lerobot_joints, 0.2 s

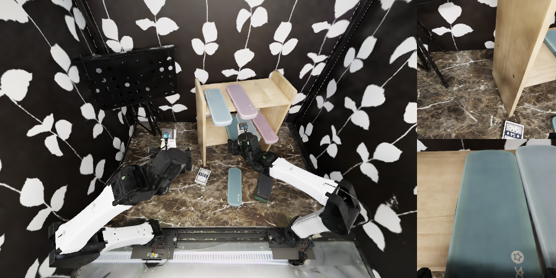R joints 41 85 65 -10 27 16, 386 -76 242, 88 15 -45, 16 -99 -2, 85. L joints -58 57 85 -67 -48 -31, 215 188 389, 90 -7 -44, -7 -100 1, 88. Camera -138 79 887, 64 -2 -77, -1 -100 1
{"right_j1.pos": 40.9, "right_j2.pos": 85.0, "right_j3.pos": 65.3, "right_j4.pos": -10.3, "right_j5.pos": 27.2, "right_j6.pos": 15.7, "right_grip.pos": 90, "left_j1.pos": -57.6, "left_j2.pos": 57.4, "left_j3.pos": 85.1, "left_j4.pos": -66.6, "left_j5.pos": -47.6, "left_j6.pos": -31.3, "left_grip.pos": 93}

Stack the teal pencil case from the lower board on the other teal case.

{"right_j1.pos": 40.8, "right_j2.pos": 86.1, "right_j3.pos": 65.1, "right_j4.pos": -9.8, "right_j5.pos": 27.3, "right_j6.pos": 15.3, "right_grip.pos": 90, "left_j1.pos": -57.6, "left_j2.pos": 57.4, "left_j3.pos": 85.1, "left_j4.pos": -66.6, "left_j5.pos": -47.6, "left_j6.pos": -31.3, "left_grip.pos": 93}
